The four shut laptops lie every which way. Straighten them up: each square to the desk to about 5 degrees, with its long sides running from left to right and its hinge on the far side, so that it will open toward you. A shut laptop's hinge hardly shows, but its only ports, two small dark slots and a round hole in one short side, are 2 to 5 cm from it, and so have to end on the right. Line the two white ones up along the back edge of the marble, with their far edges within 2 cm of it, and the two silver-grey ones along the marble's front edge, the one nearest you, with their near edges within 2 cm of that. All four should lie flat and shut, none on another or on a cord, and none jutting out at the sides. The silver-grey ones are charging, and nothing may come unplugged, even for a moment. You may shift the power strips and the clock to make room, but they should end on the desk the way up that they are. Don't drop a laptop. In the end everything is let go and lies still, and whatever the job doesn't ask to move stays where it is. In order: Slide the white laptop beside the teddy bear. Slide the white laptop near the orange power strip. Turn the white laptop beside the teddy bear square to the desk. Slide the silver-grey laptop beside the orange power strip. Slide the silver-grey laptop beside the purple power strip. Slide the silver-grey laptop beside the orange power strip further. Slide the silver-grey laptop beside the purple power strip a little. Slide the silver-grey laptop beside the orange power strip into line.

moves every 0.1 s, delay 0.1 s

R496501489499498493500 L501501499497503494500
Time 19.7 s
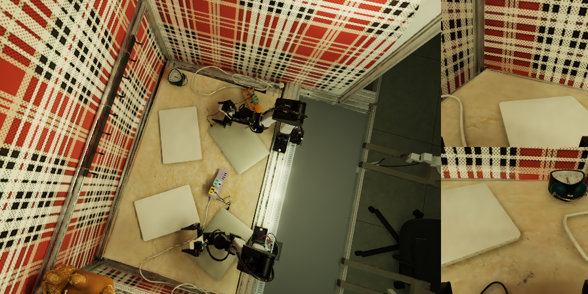C579 R500826357409526532533496594093 L461811195400500496496490599093

R492502477499496486500 L502502498494507488500
R487501468498493481500 L503502497492510483500
R486503468499493478500 L503507498490513480500
R491515470498494473500 L502520502488516476500
R496525469498493470500 L504529504487518474500
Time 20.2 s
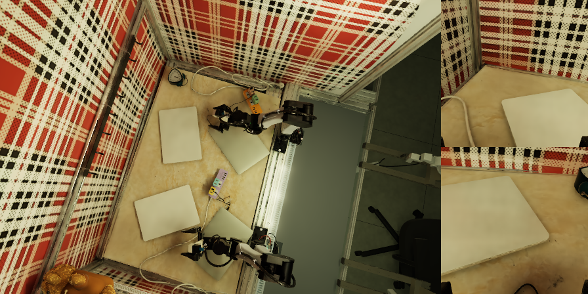C579 R493824345412541522522493597093 L461808192401512504504497600093

R497526468498492470500 L506531505488520475500
R497524468498492471500 L507526505489522477500
R497528467497491472500 L507521505491524481500
R498530466496490472500 L508518506492525483500
R499531465495489473500 L508518508493526485500
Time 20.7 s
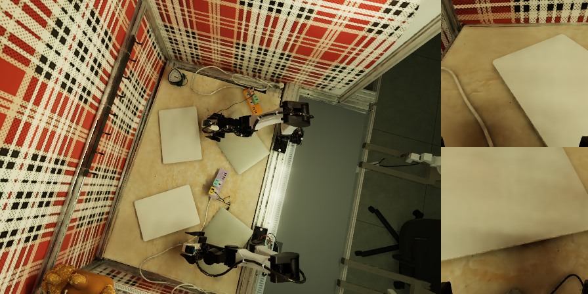C579 R488830332426567511507491599093 L463817190411540520524505597093

R498529463494488474500 L508520508494527486500
R498527463494487476500 L509521508496528487500
R499525465494488478500 L509518507497526490500
R502521472494489482500 L508512508498523493500
R501515481496492487500 L508512508499523495500
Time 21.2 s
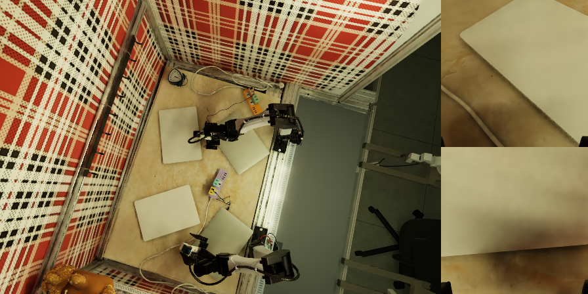C579 R484839320445584497492498600093 L464826190427556540550503587093

R499509488498495492500 L506511506500522496500
R495505492499497495500 L505511504500520497500
R496503493499497497500 L506508505501518498500
R498502494499497497500 L505505506501516500500
R501501495499497498500 L504504505502514500500
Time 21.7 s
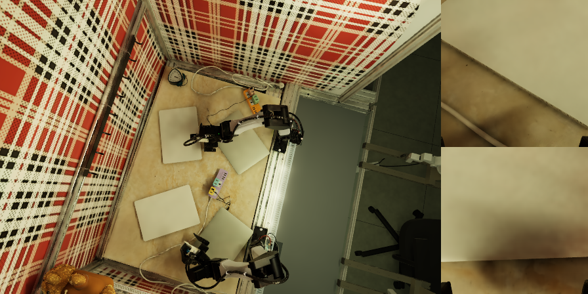C579 R483841318450586495490500599093 L466832190440560553566500575093

R500501495500498498500 L503504503502513500500
R500501495 L503504503503512500500
R500501496 L503503502503511500500
R500501497 L503500503503509500500
R500501498 L503497504502506500500
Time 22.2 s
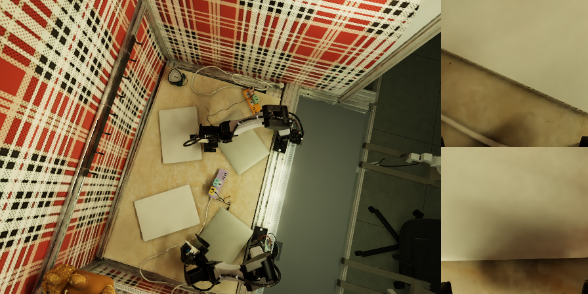C579 R483841317451587494489500599093 L467835190447561559574498567093

L502495504502505501500
L502495503503503501500
L501495503503503501500
L500495503503502501500
L500495502
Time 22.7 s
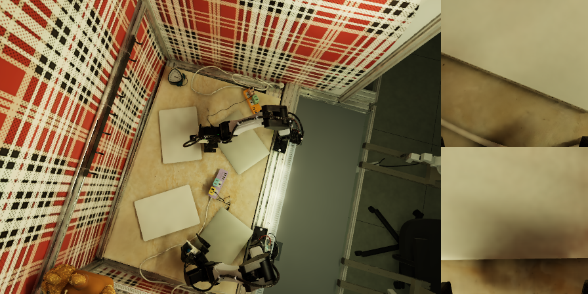C579 R483842317452587494488500599093 L467835191449560561576498565093

L500497501
hold
hold
hold
hold
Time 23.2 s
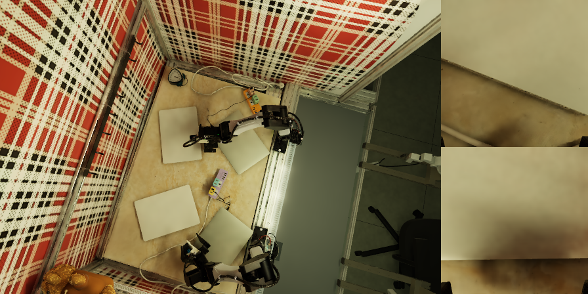C579 R483842317452587494488500599093 L467834191449559563576498564093

L499502502493504497500
L498504505486507494500
L497507507480510491500
L502515510477511488500
L507522508477512485500
L510525505476512484500
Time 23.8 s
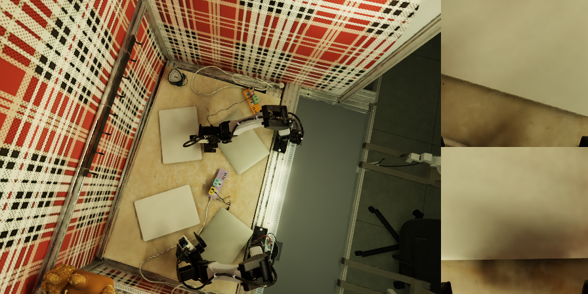C579 R483842317452587494488500599093 L463833195460572557584504554093

L510525503476512484500
L510524503476513484500
L510523502477513485500
L510521501479512485500
L512519499482510487500
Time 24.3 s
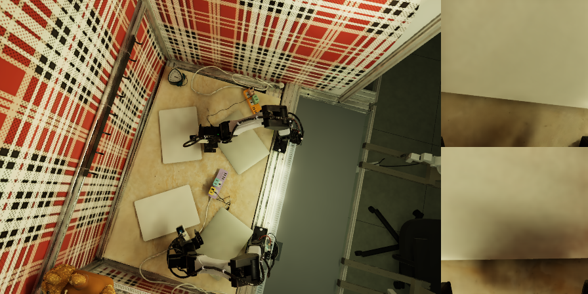C579 R483842317452587494488500599093 L463839198480588542593502538093

L511514500487507490500
L510511501491504493500
L507508503494502495500
L505507504495501496500
L504507503496500497500
